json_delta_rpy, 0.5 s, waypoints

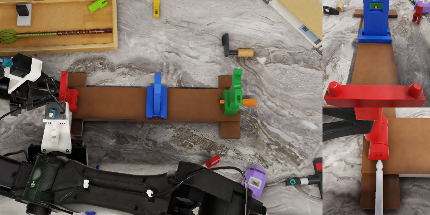R 234 161 40, 70 1 -71, 0 -100 -1, 11. L 324 177 67, -1 -97 -26, -100 1 1, 15. Camera -4 -6 834, 36 -2 -93, 1 -100 3

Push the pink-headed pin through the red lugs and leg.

{"right": {"position": {"x": 3.3, "y": -0.9, "z": -1.8}, "rotation": {"roll": 0.1, "pitch": 0.2, "yaw": 0.1}, "grip": 0.00}, "left": {"rotation": {"roll": -0.1, "pitch": 0.0, "yaw": 0.0}, "grip": 0.14}}
